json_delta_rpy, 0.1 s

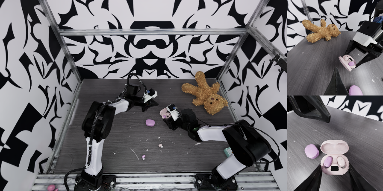R 348 -93 69, 64 53 -56, 63 -78 -1, 58. L 410 -20 127, 6 -94 -34, -100 -7 2, 0. Camera -115 73 879, 62 -1 -78, -1 -100 1

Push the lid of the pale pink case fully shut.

{"right": {"grip": 0.55}, "left": {"position": {"x": 0.1, "y": 0.0, "z": 0.3}}}
